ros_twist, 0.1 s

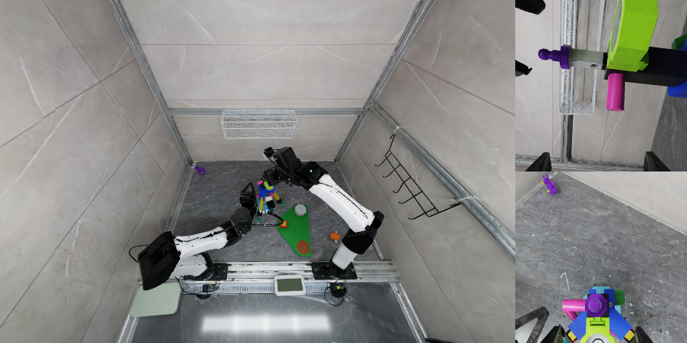R 338 7 349, 59 43 -69, 57 -82 -2, 53. L 299 89 281, 99 -14 2, 1 -9 -100, 66. Camera -122 65 910, 65 -1 -76, -1 -100 0

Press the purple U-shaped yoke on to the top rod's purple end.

right_twist: {linear: {x: 0.000, y: 0.000, z: 0.000}, angular: {x: 0.00, y: 0.00, z: 0.00}}
right_gripper: {position: 0.054}
left_twist: {linear: {x: 0.049, y: 0.128, z: -0.002}, angular: {x: -0.28, y: 0.14, z: 0.25}}
left_gripper: {position: 0.091}
